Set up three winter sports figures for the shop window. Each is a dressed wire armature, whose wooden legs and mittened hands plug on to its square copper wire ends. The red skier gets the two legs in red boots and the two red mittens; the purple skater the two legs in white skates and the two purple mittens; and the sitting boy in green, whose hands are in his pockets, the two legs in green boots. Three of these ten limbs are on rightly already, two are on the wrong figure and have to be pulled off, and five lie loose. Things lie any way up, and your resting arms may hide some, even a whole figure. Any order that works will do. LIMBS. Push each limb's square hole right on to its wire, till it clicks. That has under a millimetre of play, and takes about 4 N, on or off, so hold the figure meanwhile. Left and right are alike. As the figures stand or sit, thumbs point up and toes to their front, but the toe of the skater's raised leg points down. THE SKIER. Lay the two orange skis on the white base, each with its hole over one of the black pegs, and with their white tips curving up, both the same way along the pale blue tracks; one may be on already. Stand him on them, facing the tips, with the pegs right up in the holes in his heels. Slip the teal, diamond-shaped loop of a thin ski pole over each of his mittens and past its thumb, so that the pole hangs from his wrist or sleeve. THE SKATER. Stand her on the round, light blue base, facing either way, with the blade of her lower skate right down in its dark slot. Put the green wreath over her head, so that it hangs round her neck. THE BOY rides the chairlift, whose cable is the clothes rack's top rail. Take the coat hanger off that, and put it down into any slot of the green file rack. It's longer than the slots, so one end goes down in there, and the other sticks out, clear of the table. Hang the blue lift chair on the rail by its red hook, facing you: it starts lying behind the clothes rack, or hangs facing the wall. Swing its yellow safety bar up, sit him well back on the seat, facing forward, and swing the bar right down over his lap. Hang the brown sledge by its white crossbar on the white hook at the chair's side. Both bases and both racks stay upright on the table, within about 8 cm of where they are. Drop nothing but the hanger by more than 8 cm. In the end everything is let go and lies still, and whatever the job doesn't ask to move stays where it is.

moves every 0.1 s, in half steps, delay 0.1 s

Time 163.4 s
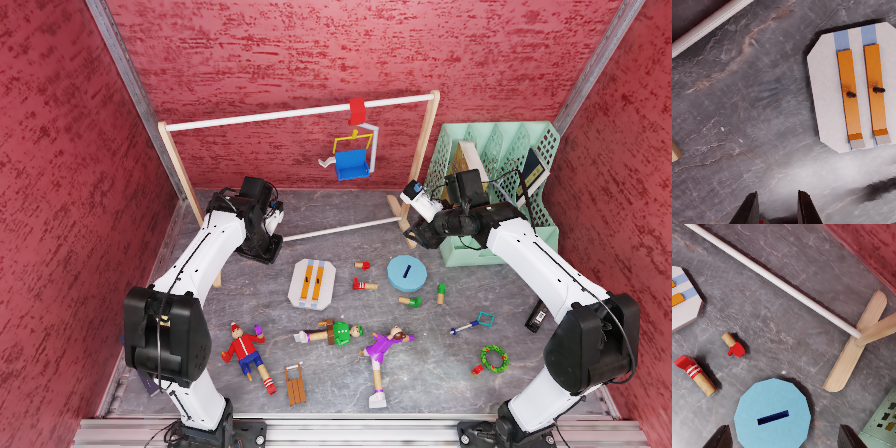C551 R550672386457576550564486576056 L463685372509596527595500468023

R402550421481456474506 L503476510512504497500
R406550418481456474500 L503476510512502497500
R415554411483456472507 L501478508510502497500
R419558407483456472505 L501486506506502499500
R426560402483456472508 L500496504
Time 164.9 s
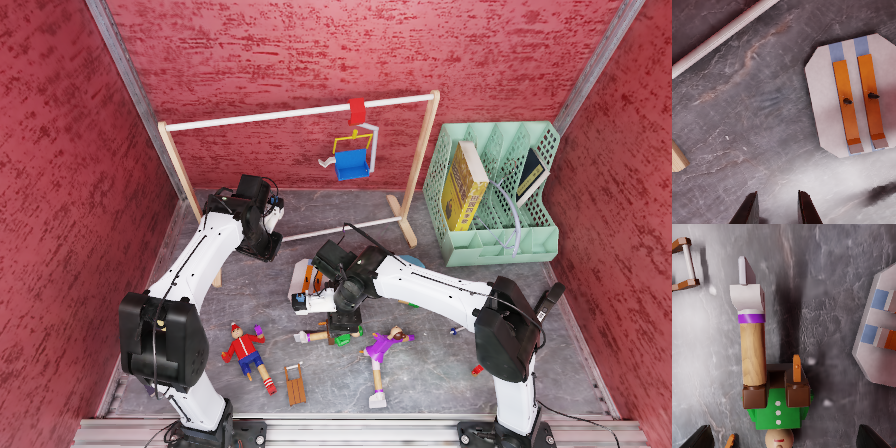C551 R503702340472596500489496599075 L463682373510594532594501466023

R509520493497496492500
R511520491497496492500
R511520491497498492500
R511518491497498494500
R509516491497498494500
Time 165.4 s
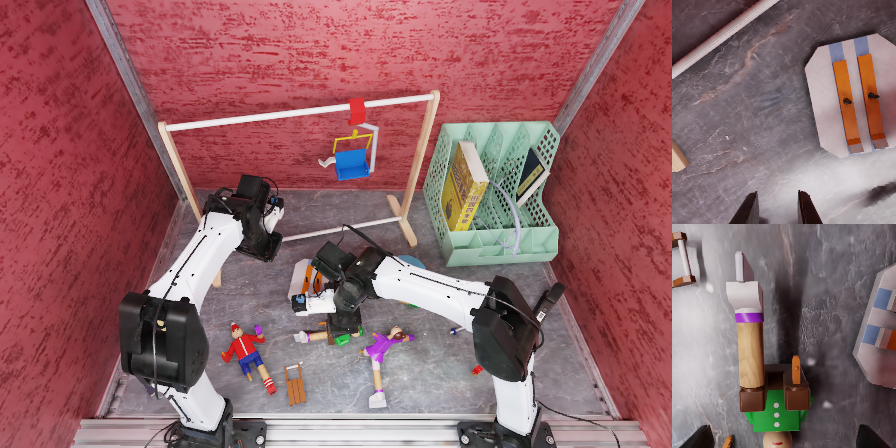C551 R503703340472596501488496599075 L463682373510594532594501466023

R507512491496498496500
R505506494
R502500496
R502498496
hold
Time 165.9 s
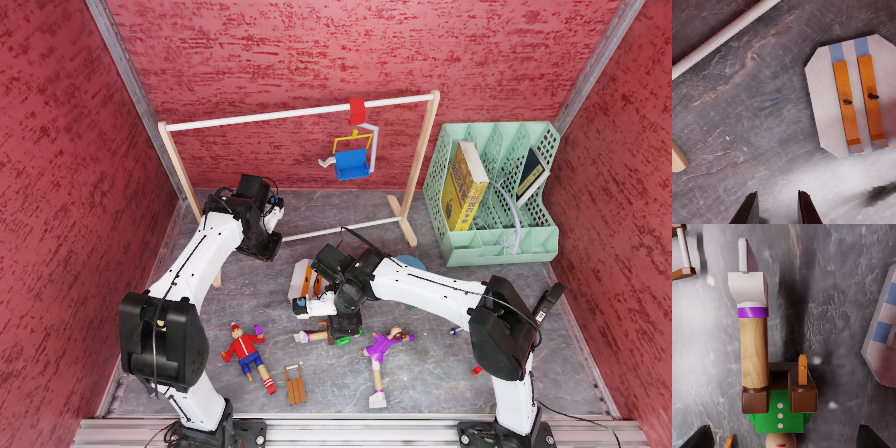C551 R504705340474597499487497599075 L463682374510594532594501466023

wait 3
R494516497498500500500
R492532497
R490534497496500498500
R488536501
R483528504
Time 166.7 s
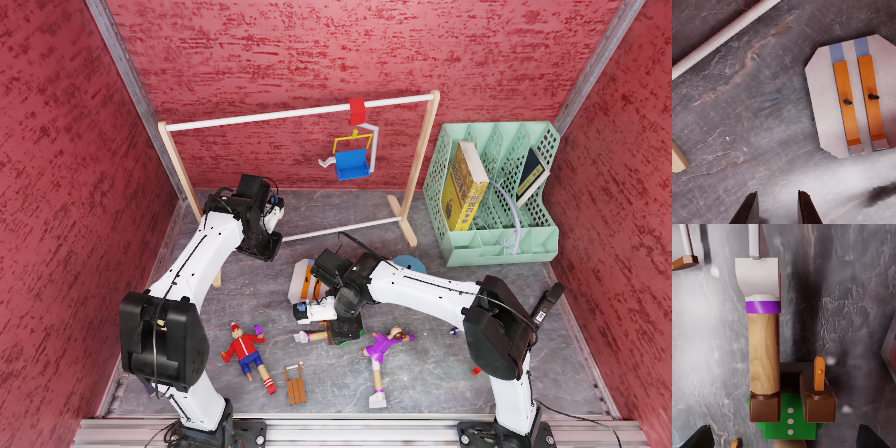C551 R505709338478597497486500599075 L463682374510594532594501466023

R481522506
R483516506
R485518505
R485520507
R485522505
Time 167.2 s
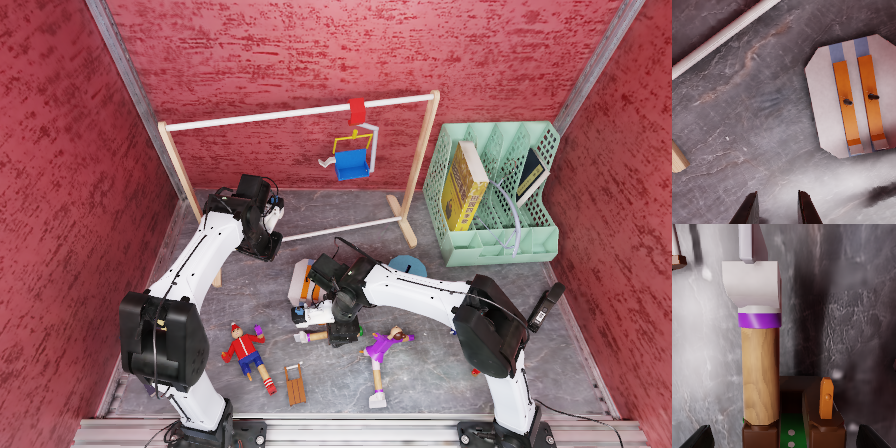C551 R504713338478597497486500599075 L463682374510594532594501466023

R485522505
R487516505
R489510505
R489504507
R491504505
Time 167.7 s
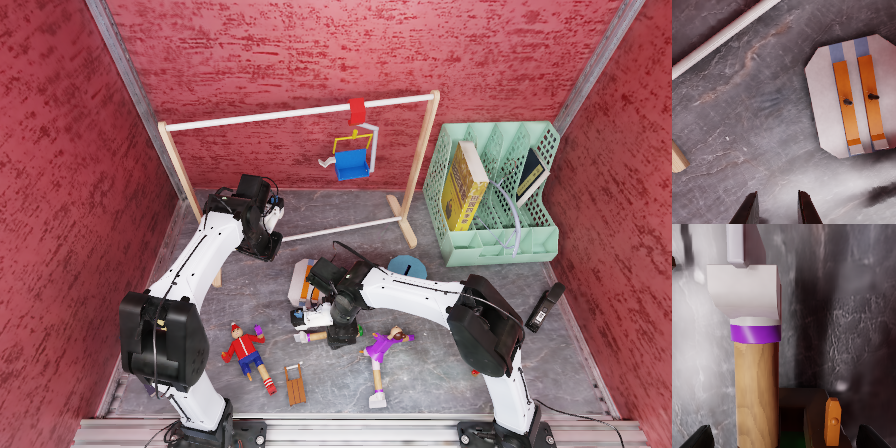C551 R503716338478597497485500599075 L463682374510594532594501466023

R491504505
R491504505
R494504503
R496502502
hold
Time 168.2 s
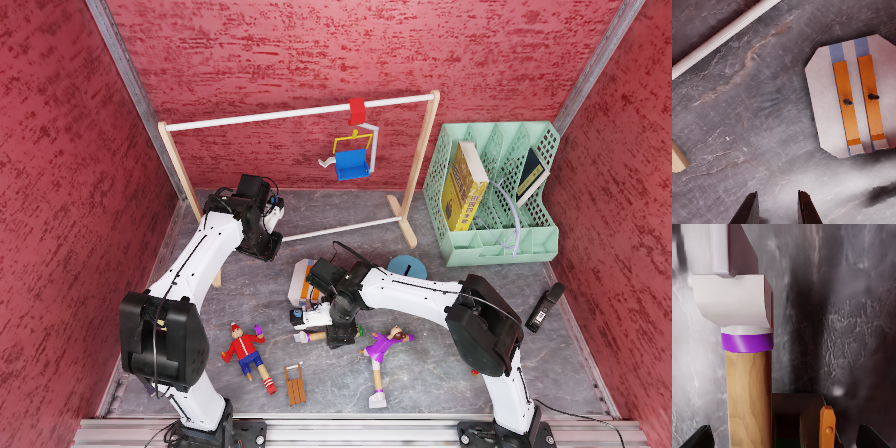C551 R502716338477597497486499599075 L463682374510594532594501466023

hold
hold
hold
R500500498498500500460
R500500500498500500460
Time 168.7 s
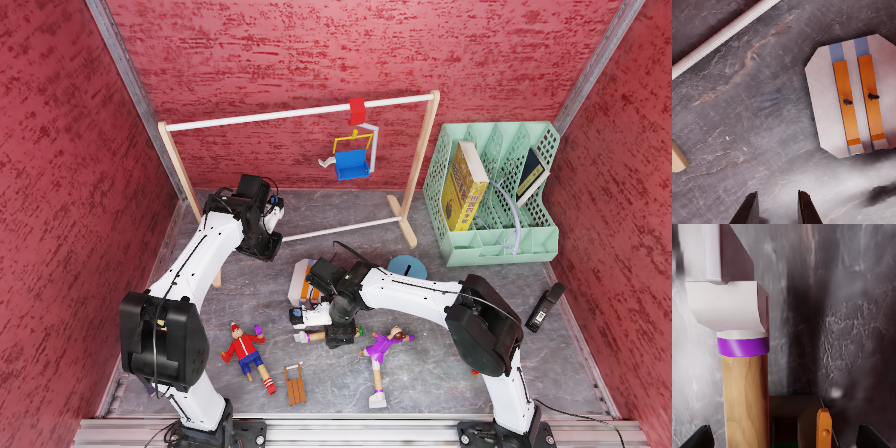C551 R502716338476597497487499599066 L463682374510594531594501466023

R500500500498500500460
R500500500498500500460
R500500500498500500460
R500500500500500500460
hold
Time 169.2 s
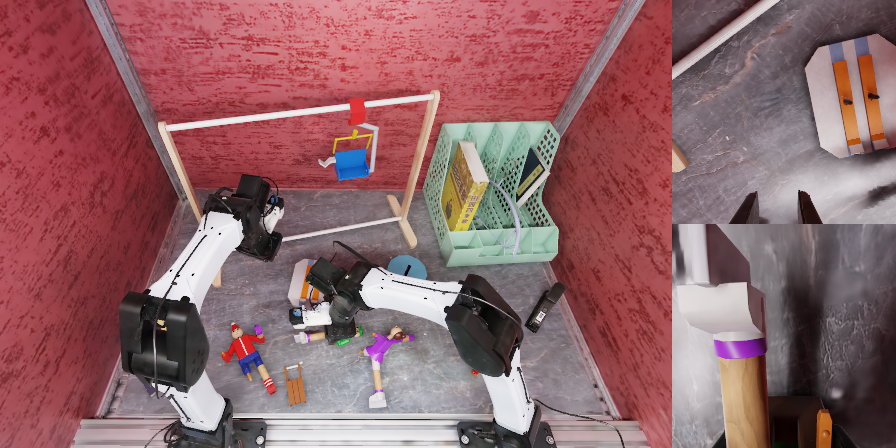C551 R502716338476597497487499599047 L463682374510594531594501466023

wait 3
R500474500 L507476493506494501500
R500448500 L512452483514490501500
R485424505497508508490 L516414465522484502500
R471408509499514514490 L515378449528482501500
R458418514494524521490 L507360432532478499500
R454430519491532527490 L498358423534474498500
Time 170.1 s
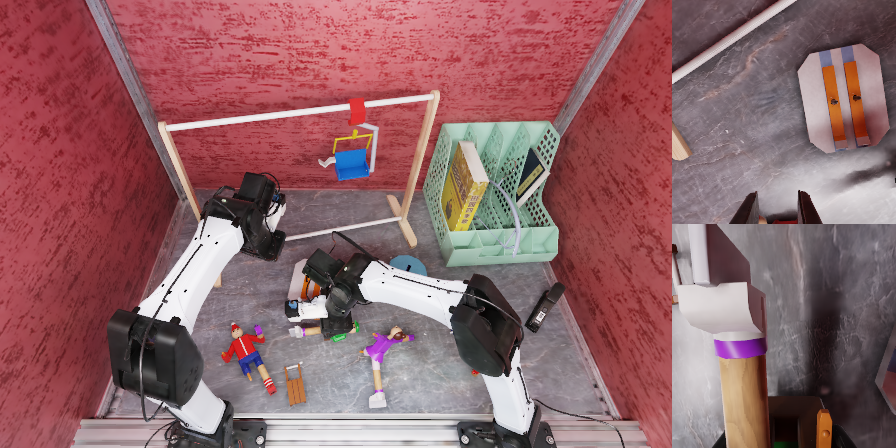C551 R498709339473596496490501599047 L466672369509591540595503470023

R453440527487538531490 L489374412533470495507
R454444539485542533490 L485384410533468493507
R454436558486542537490 L482398418535466490507
R455434570486542539490 L481406428538464486500
R464432577486542541490 L485424450538464480505
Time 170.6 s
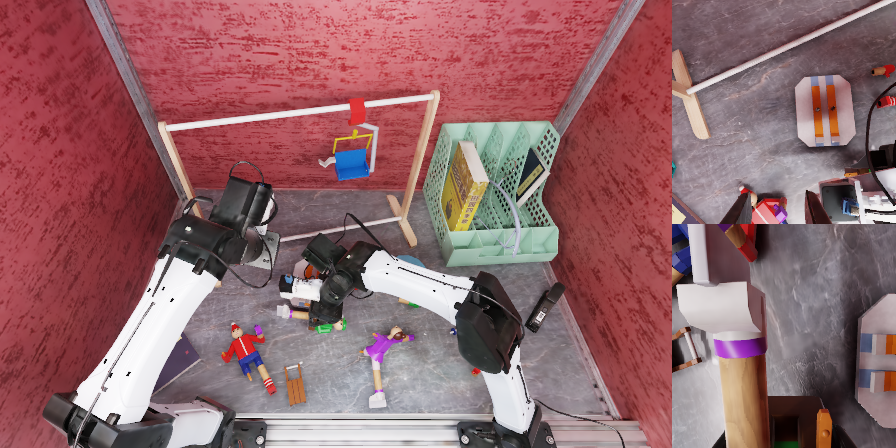C551 R491701344458590494512511599047 L467647353507579560598504483031

R471430582484540541490 L489438469539462476500
R481420590484540541490 L499458492539464472505
R486412597486538543490 L511470509539466468500
R498400600487536545490 L523478531540466464505
R506392599487534545490 L536478542543468458500
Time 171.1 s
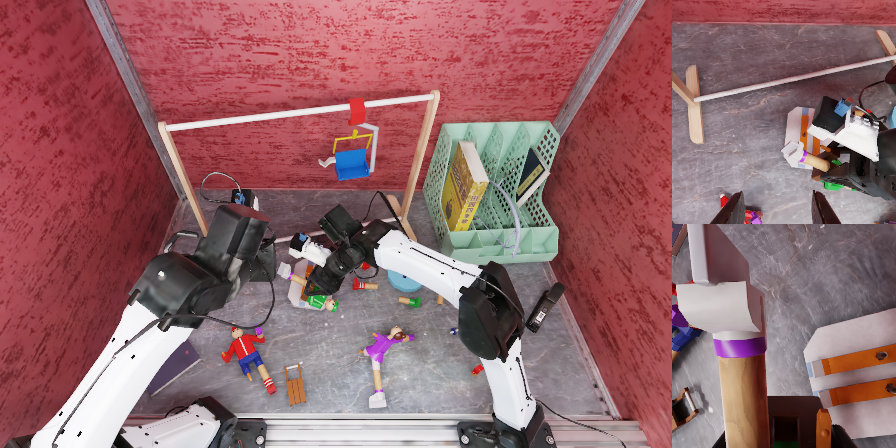C551 R490692359440580497534528590047 L469639347507565576600492498039

R510378596489532547490 L549486553543470454505
R509366589489530547490 L556492558543470450500
R507350573489526551490 L566504561544472446500
R502336561488522553490 L572512564544474442500
R496338542489518551490 L574530566542476442500
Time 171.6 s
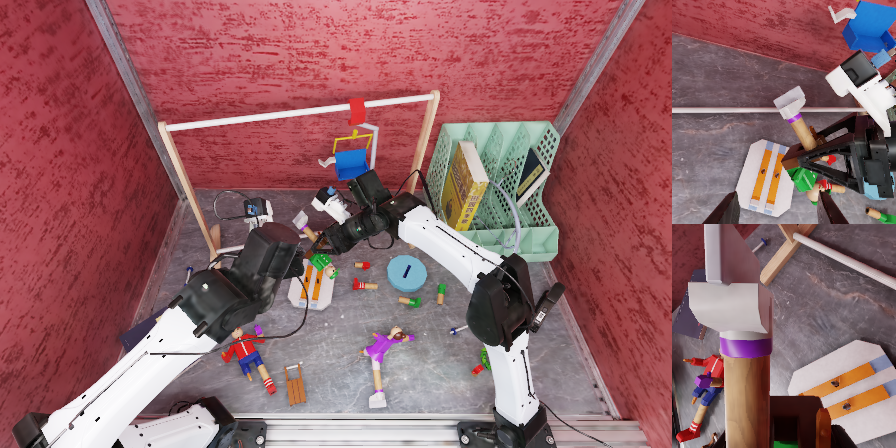C551 R494674377423563505544548576047 L480645354508549587595471507044

R493340527491514547490 L574540566540476442500
R492368515496508538490 L558528566535480449500
R495392510501504530490 L541510567533484457500
R499418508506502523490 L521480548528488467500
R501434508508502517490 L505468527523492474500
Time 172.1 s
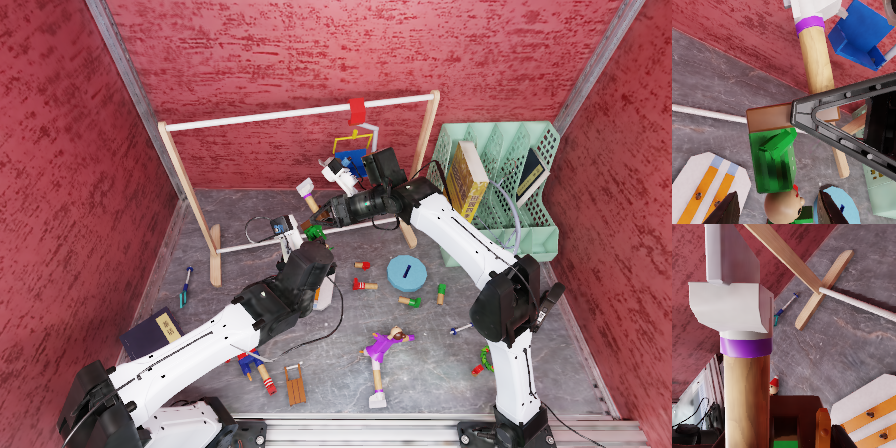C551 R493658381412548506539564566047 L493659366510536593586451510044

R501442508513502513490 L497468510518494482500
R501444508515502512490 L496480504511494487500
R501444508517502512490 L492488501509494491500
R501444510517502512490 L492492499507494493500
R503446508517500512490 L492494499507496495500
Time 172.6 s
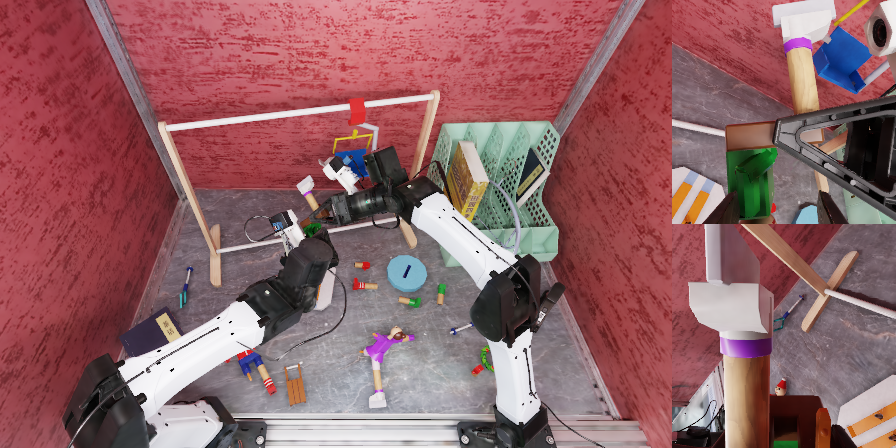C551 R493656381411546505538566565047 L494656368510529595582443508044

R504452504513500509490 L494492497504498496500
R504460498511500507490 L496490498
R503470494508500503490 L496490498
R503478492
R503492494
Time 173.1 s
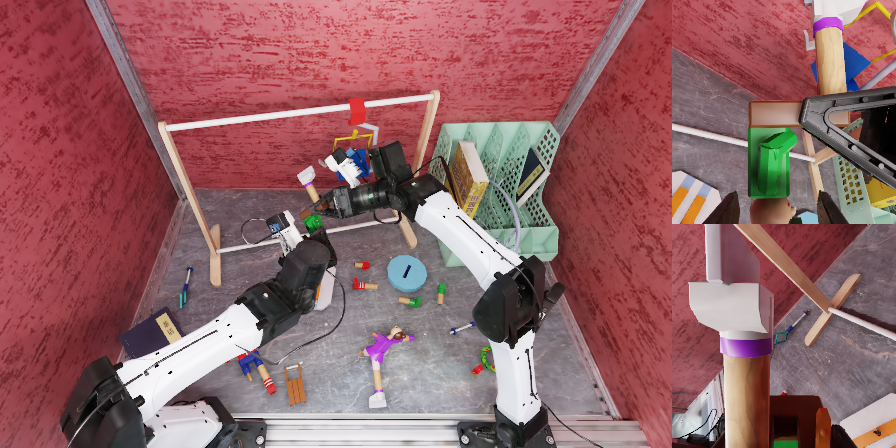C551 R494650383409541508535564569047 L493655368510526596581441508044

R500504498
R500512500
R498512500
R500512500
R500512500
R500512500
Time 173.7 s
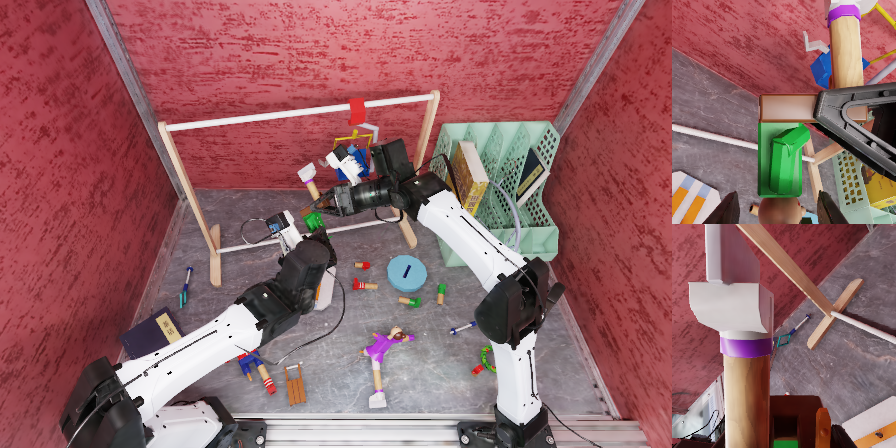C551 R494648382409541509535563569047 L493655368510526596581441508044

R498512502
R498510502
R500510504
R500508504
R500508504
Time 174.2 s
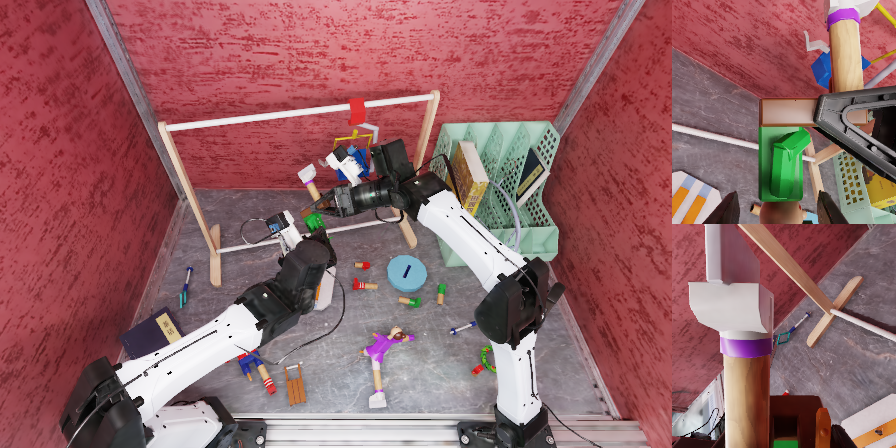C551 R494649382409541508535563569047 L493655368510527596581441508044

R500508504
R498508504
R498508504
R498508502 L502500518
R500506502 L501502532500498502500
R500506502 L502502534
R500506502 L510498535
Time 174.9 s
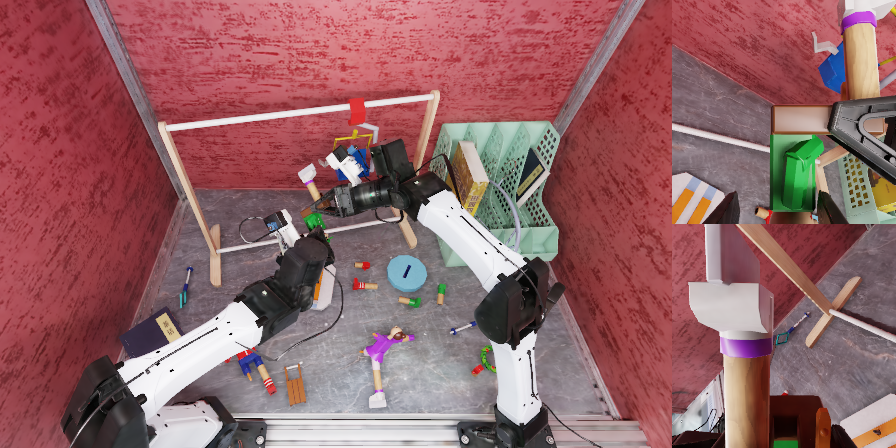C551 R494649382410542509536563569047 L491657370508528596581442511044

R498506502 L513490531
R498506502 L513488531506502499500
R498504500 L513488528506502501500
L514488524506504501500
L513486526506504499500
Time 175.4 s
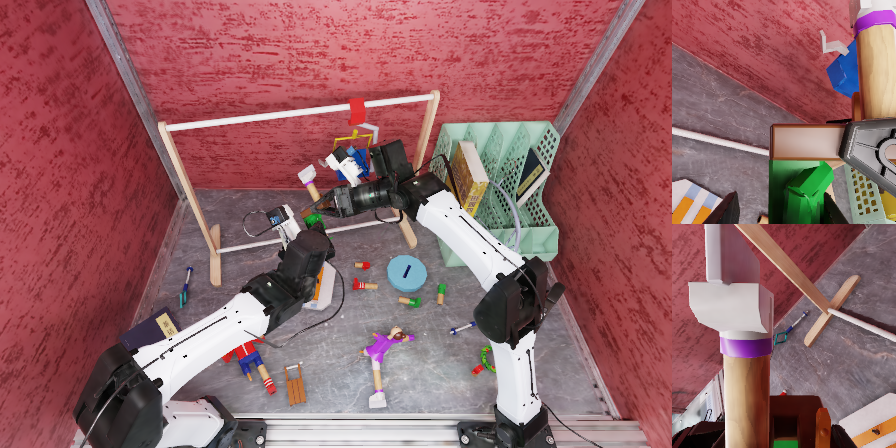C551 R494650382410542509536563569047 L491658374507530595581443512044

L513486528506502499500
L513488528506502499500
L514488522506504499500
L512486515506504499500
L511484511506502499500
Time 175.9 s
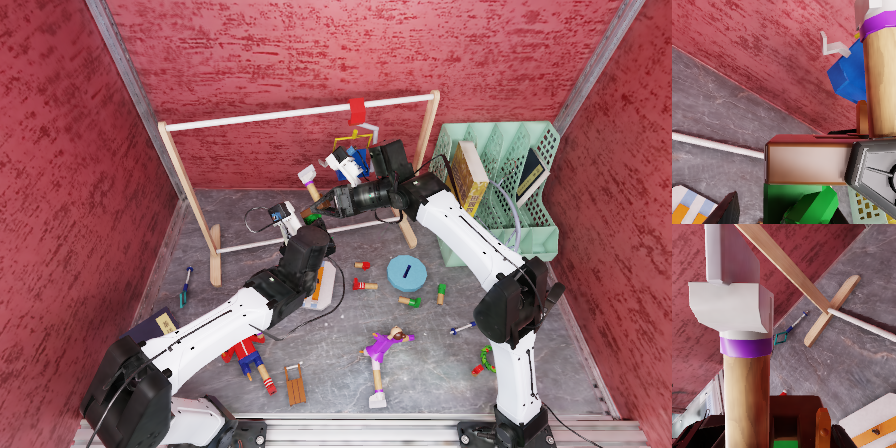C551 R494650382410542509536563569047 L492659377507529595581443511044

L513486511
L511488511
L511486511
L509488507
L506490505
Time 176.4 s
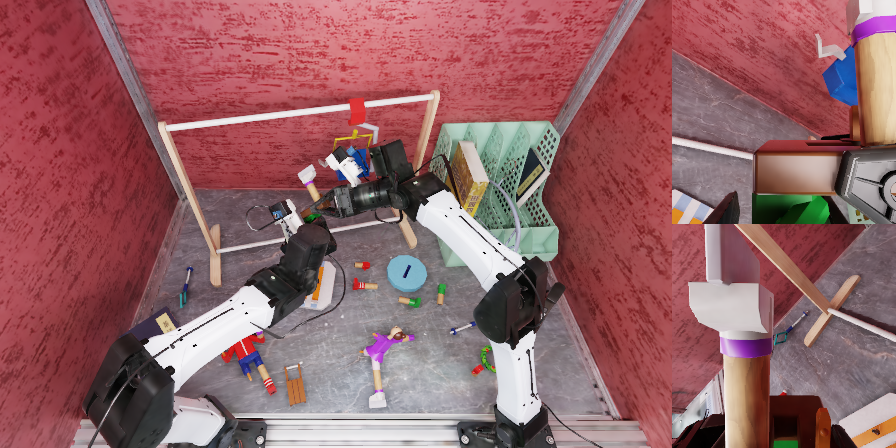C551 R494650382410542509536563569047 L492658378508528596581442510044

L504496500
hold
hold
hold
L500502500500500502460
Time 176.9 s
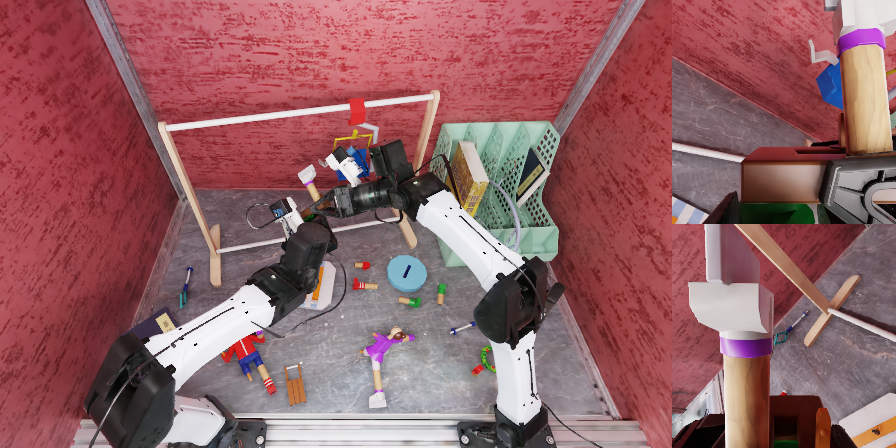C551 R494650382410542509536563569047 L493657379508527596581442509044

L500502500500500502460
L500502500500500502473
L500502500500500500473
L500502500500500500473
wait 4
L500502500498500500520
L500502500498500500520
L500502500500500500518
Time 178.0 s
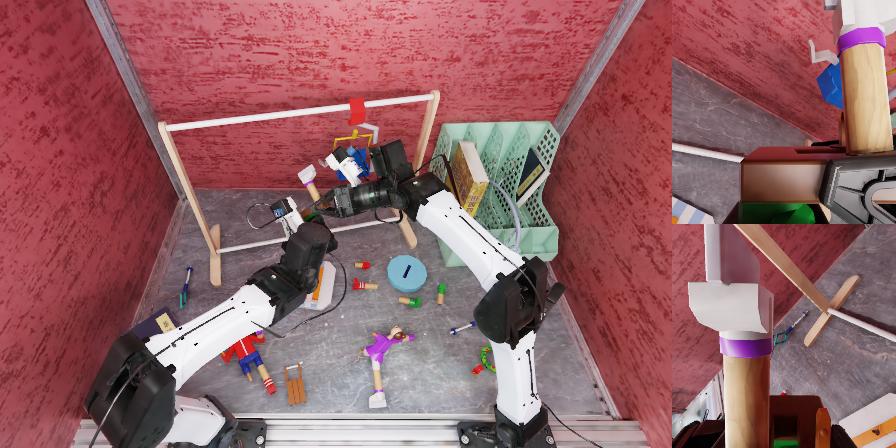C551 R494650383410542509536563569047 L493657379508527596581442509037

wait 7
L498496484
L497492470
L494490461
L488492457
L484498462
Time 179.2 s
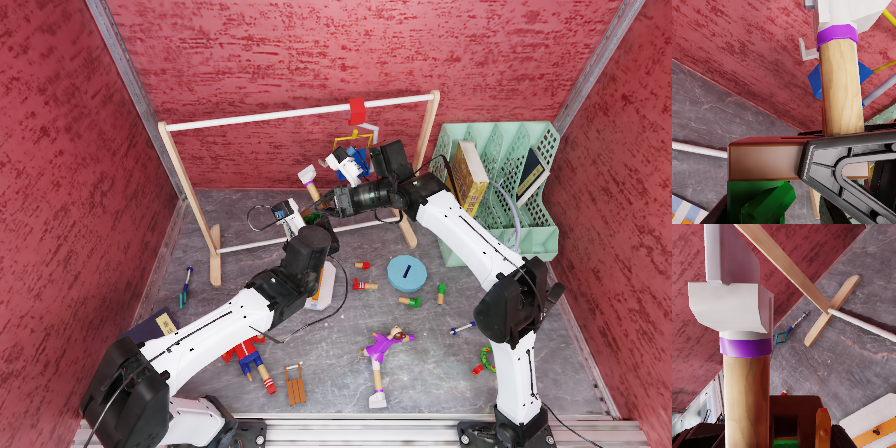C551 R494650382410542509536563569047 L494655376510525596581442507046

L485508474494496503500
L486510476494496503500
L488510477494496501500
L489506473496496502500
L487504472
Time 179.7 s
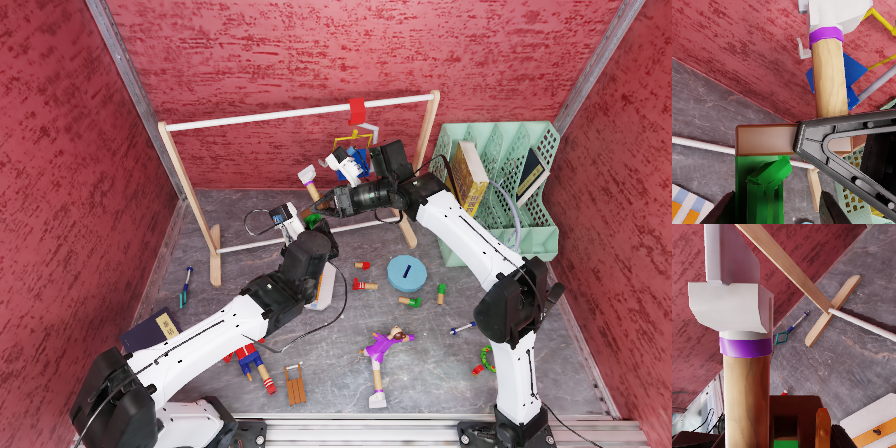C551 R494650382410542509536563569047 L494654372510525596581442507046

L485506472496496502500
L484510480496496502500
L486512484494496501500
L487514491494496501500
L489514491496496502500
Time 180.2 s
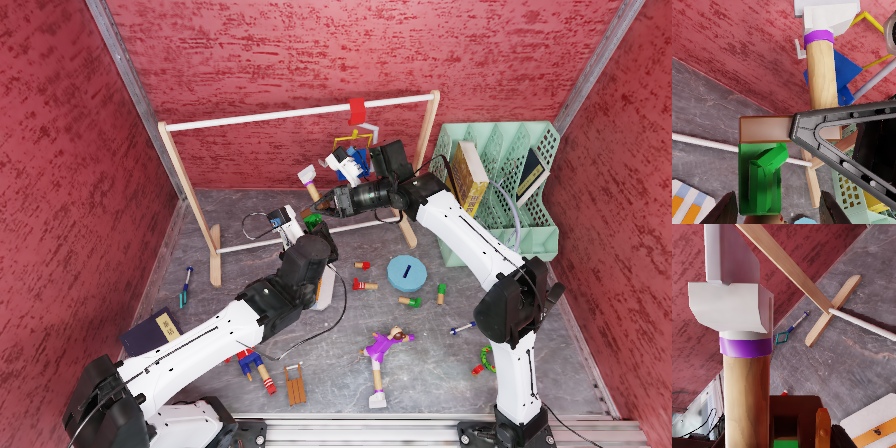C551 R494650382410542509536563569047 L493652370510525596581442507046

L489510491
L489510491
L491508493
L492506495
L496504498
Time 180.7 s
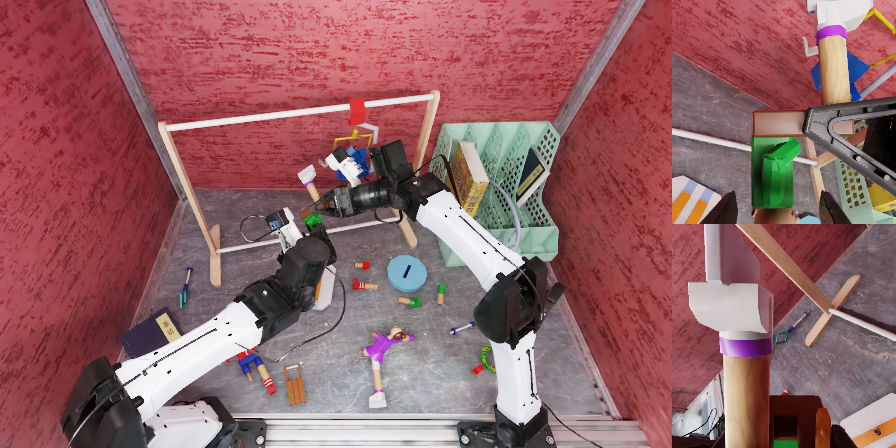C551 R494650382410542509536563569047 L492654369508526596581443509046

hold
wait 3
L502506516
L505512531
L507512533
L510514537
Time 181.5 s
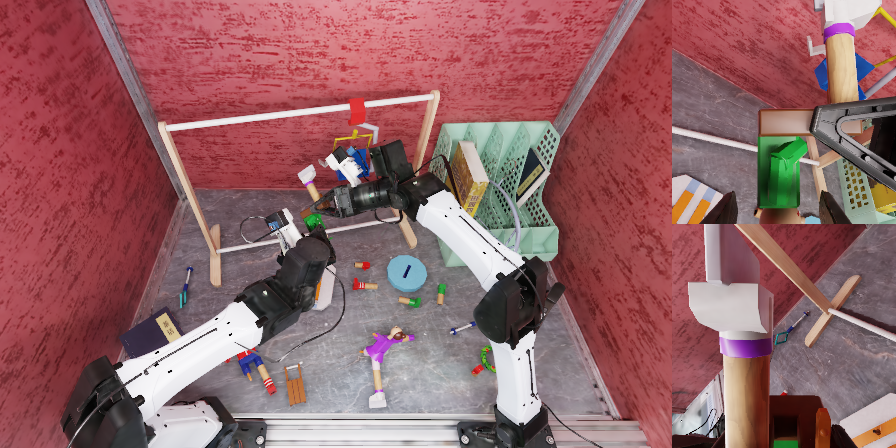C551 R494650382410542509536563569047 L492655370507527596582443510046

L510506537
L510500535502504496500
L511496531502504498500
L511490529504506496500
L513486529506506497500
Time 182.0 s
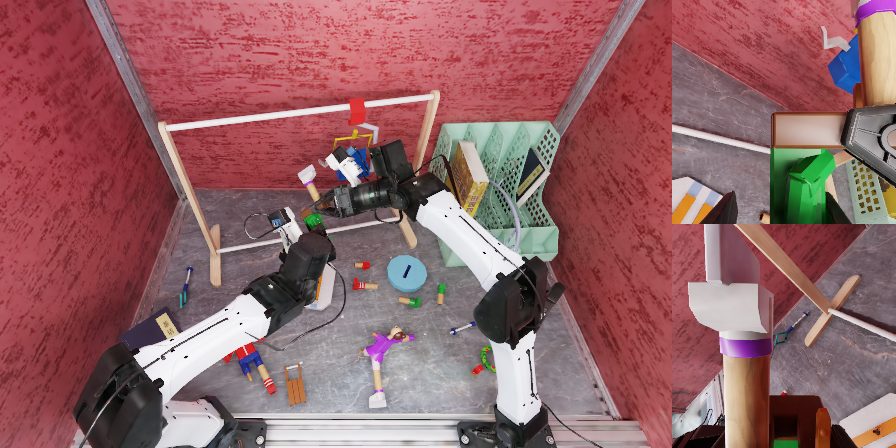C551 R494650382410542509536563569047 L492659374507530595582444512046

L513484533506504497500
L513484533506504499500
L513482529506504499500
L510478523506504499500
L510476519506504497500
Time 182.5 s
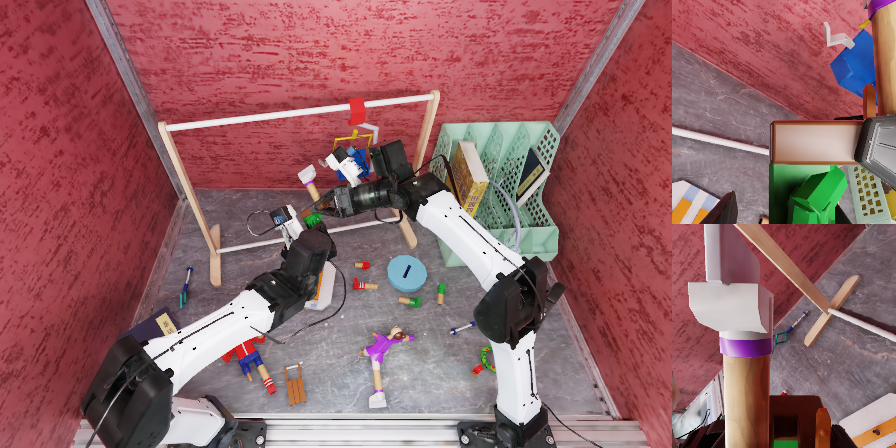C551 R494650382410542509536563569047 L492661376507530595582444512046

L508476519506504497500
L508476519506502497500
L508476517506502499500
L509480515506502499500
L505490509
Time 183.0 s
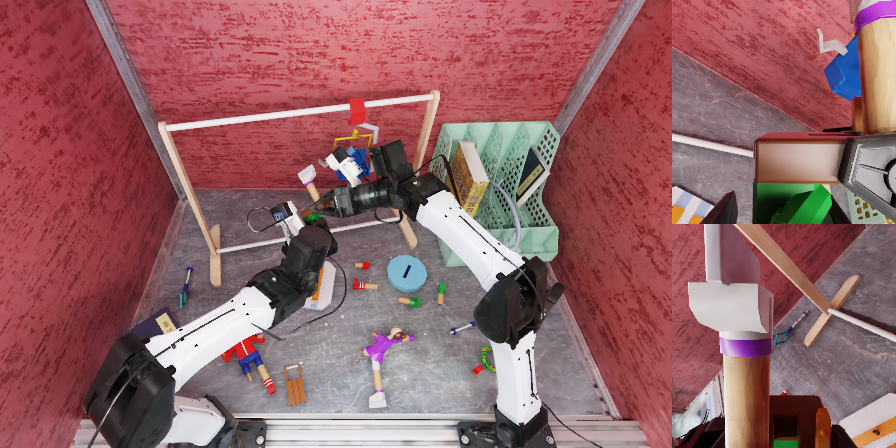C551 R494650382410542509536563569047 L493659378508528596581442510046

L502496504
hold
hold
hold
L500500500500500500460
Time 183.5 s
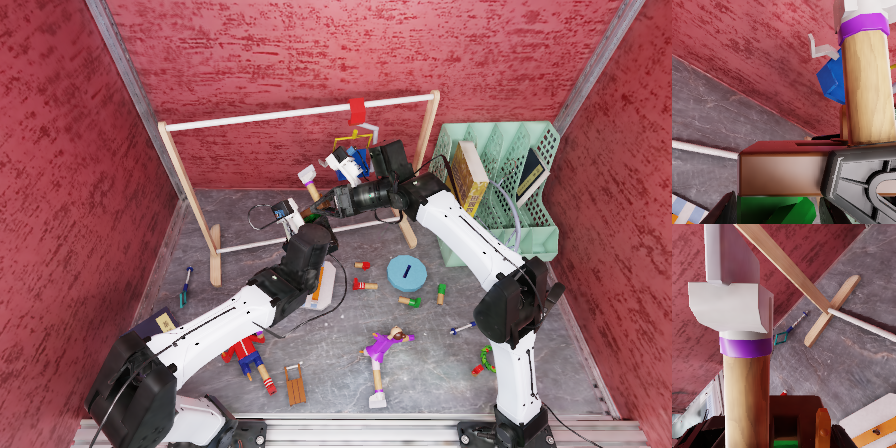C551 R494650382410542509536563569047 L494658379509527596581442509046

L500502500500500500460
L500502500500500500474
L502500500500500500477
L502500500500502500477
L502500498500502500477
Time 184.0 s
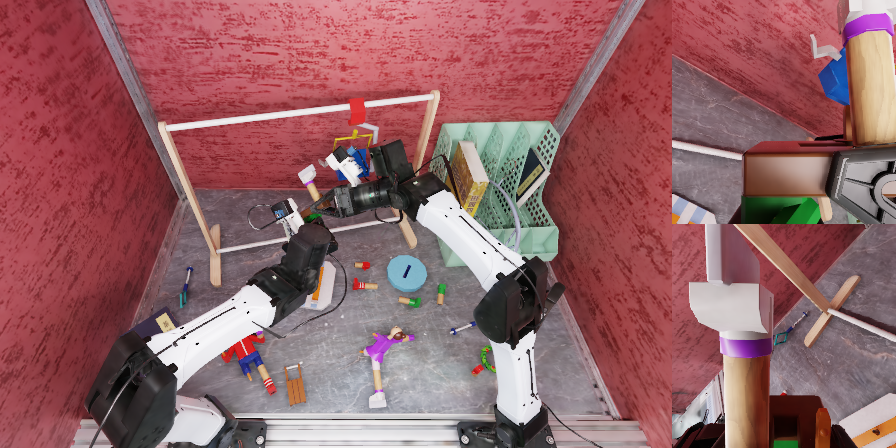C551 R494650383410542509536563569047 L493658379508527596581443509024

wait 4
R500500500500500500514
R500500500500500500511
R500500500500500500510
hold
hold
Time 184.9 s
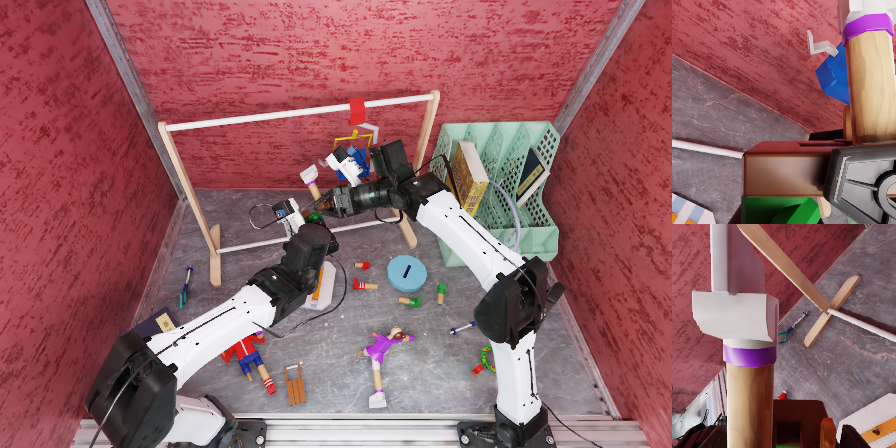C551 R494650383410542509536563569058 L494658379510528596582443508024

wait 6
R520492498
R539484496
R561472490
R579462490498500500500
R557450476488506501483 L494504499
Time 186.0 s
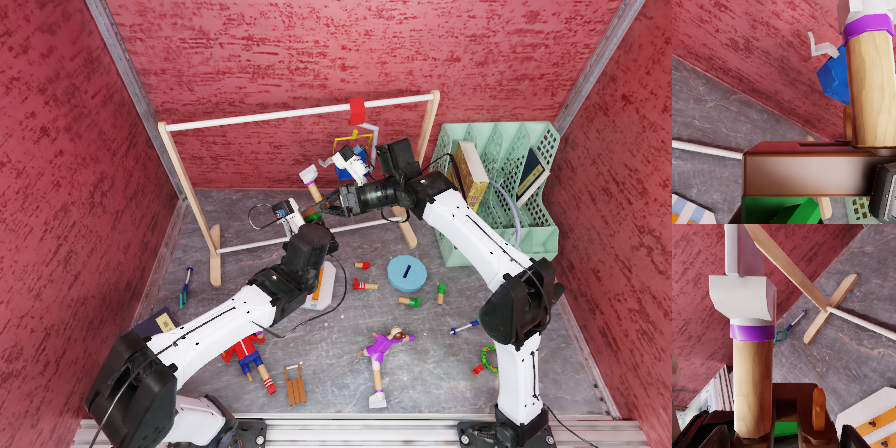C551 R499648382410542510536563569058 L494658379509527596582443508024

R526444460478510502483 L490508501498498500490
R492500465476512500485 L461518510496492498490
R472554479478512498494 L434522519494486497490
R462582496483512494500 L401528526494478495490
R456580516488510495500 L386526529495474493490
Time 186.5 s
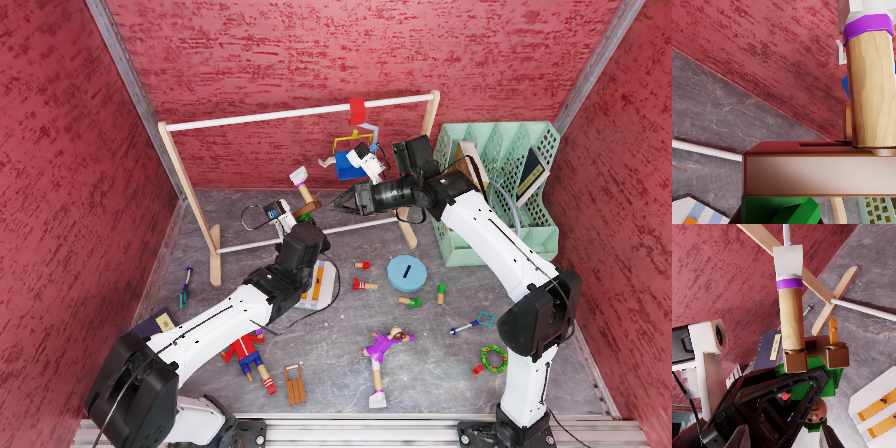C551 R503645377410543510540569561036 L486662381502530595582444515024

R467542523498510498500 L383526522495474491490
R477528526500508500500 L384528518495474491490
R486532523496506498500 L469530493497500494490
R488534519494504497500 L549530471496526498490
R490534517494504495500 L613524453498546500490
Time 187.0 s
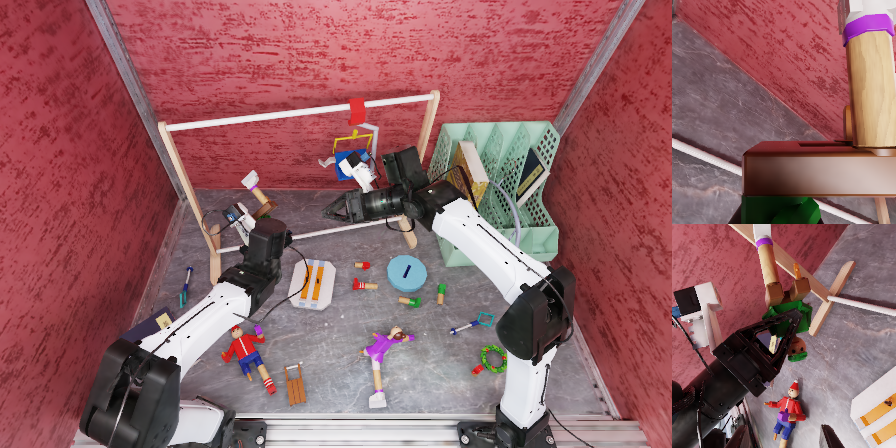C551 R500648377410543512541569559036 L464669384485535593577445533024

R490534517494504495500 L634512447500552502490
R490532515494504495500 L612508449500544504490
R493520507 L589508453500538504490
R496504502 L551504469500524502490
R498494498 L528502485500516502490
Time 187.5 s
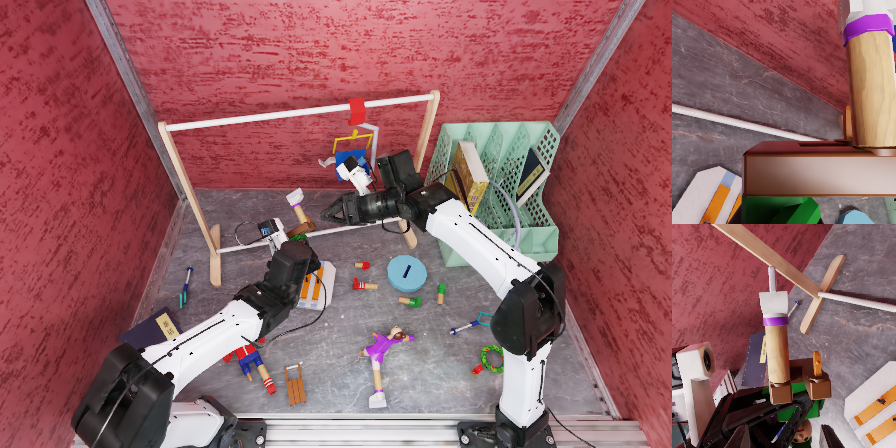C551 R499654379412545513544570556036 L485673374510537592584447512024

R500494498 L513496495502508500490
R500494498 L510496497502506500490
R500496498 L508496497502506500490
R500496498 L508496497502506500490
R500496498 L506498497
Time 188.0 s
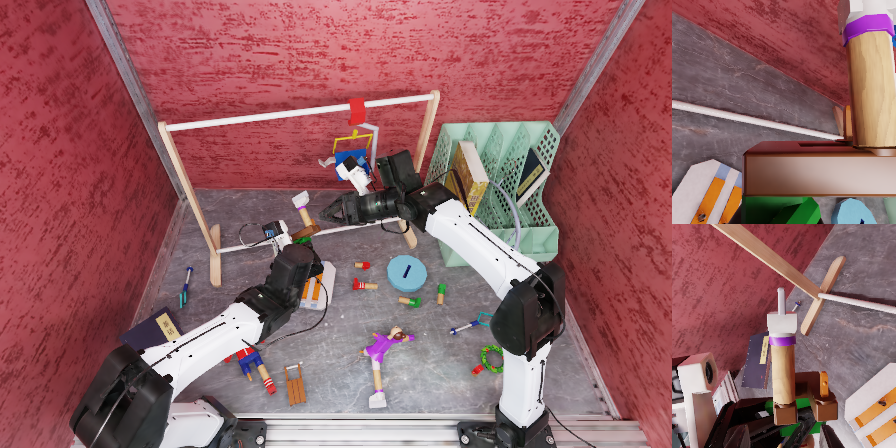C551 R498653379412545513544570556036 L487674373513537592584447509024

R500496498 L506496499
R500496498 L504498498
R502496498
R502496498
R502496498
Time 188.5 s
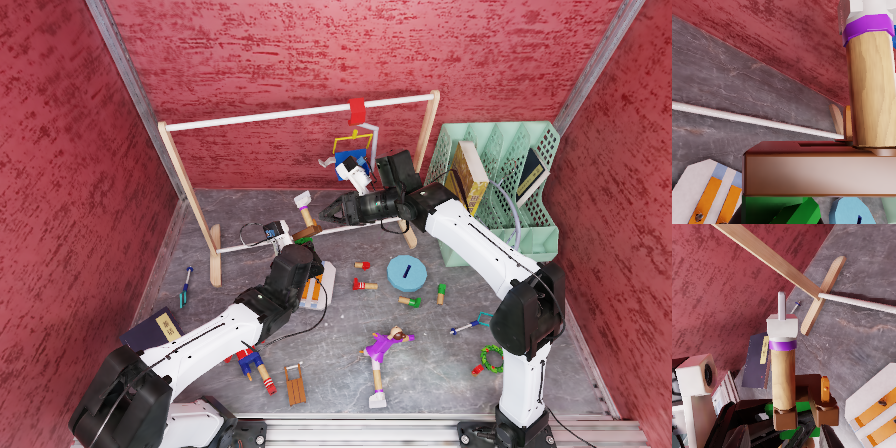C551 R498653379412545513544570556036 L488673373515536592585447507024

R502496498
R486504503
R473510505
R471512505502500502500
R467518511
R470522517
R472528519
R478526518
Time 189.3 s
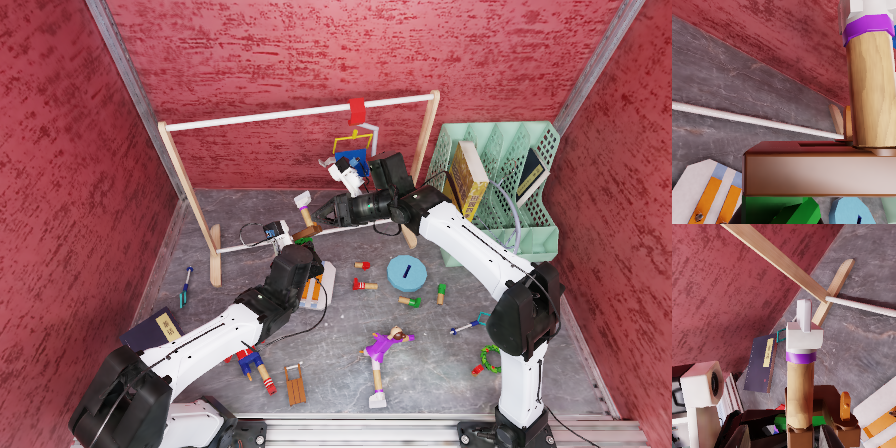C551 R494654378411544512543570558036 L488673373515536592584447507024

R480518516
R480512514
R476512514
R476516514
R480518514
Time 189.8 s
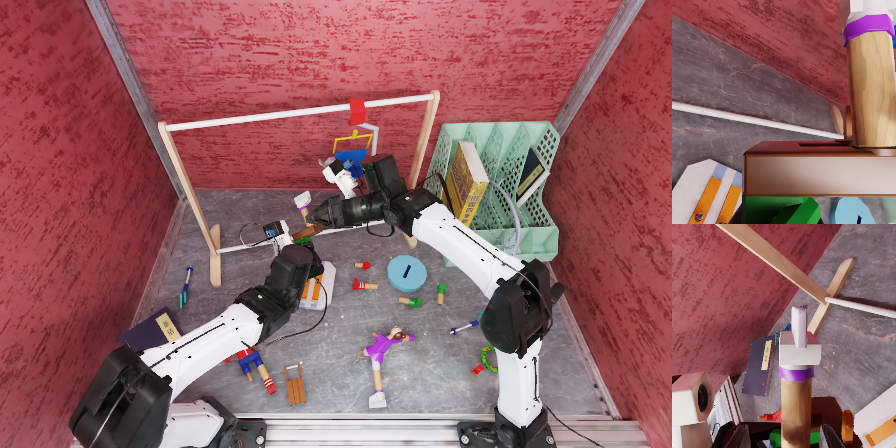C551 R491656379411544513543570557036 L488673373515536592584447507024

R488516515
R493512513
R493510511
R493510511
R493508511
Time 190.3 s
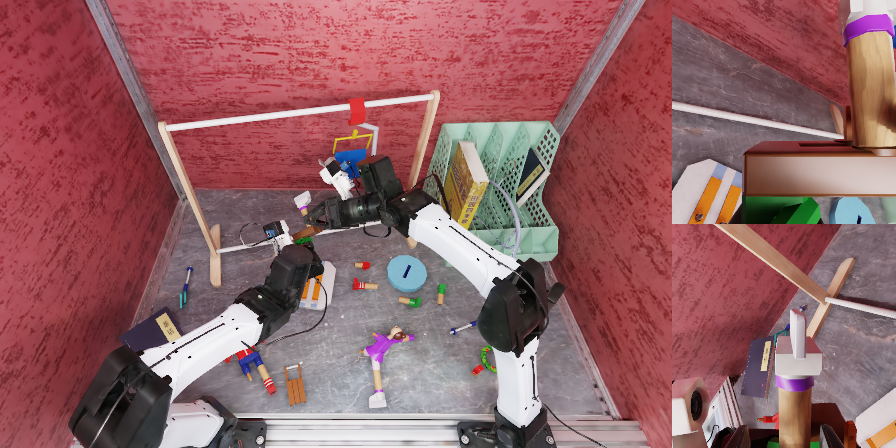C551 R489657379411544513543570557036 L488673373515536592584447507024

R495510510
R497508506
R500504502
hold
hold
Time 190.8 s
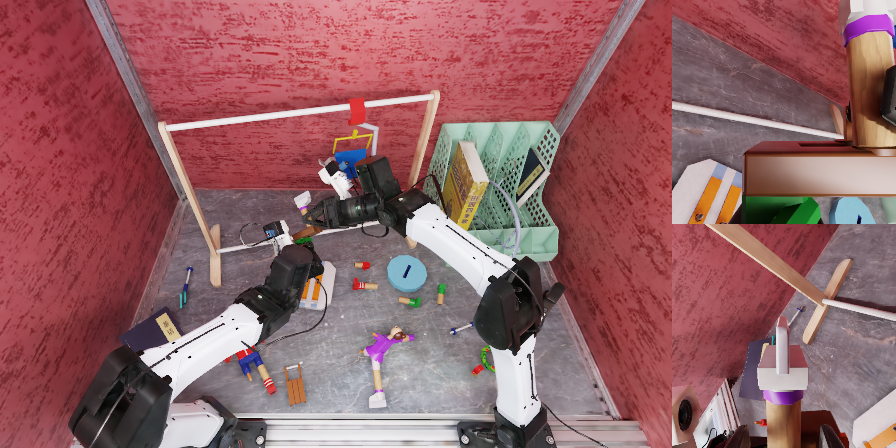C551 R489658381411544513543570557036 L488673373515536592584447507024

hold
R500498500500500500464
R500498500500500500464
R500500500500500500484
R500500500500502500485
R500500500500500500485
R500502500
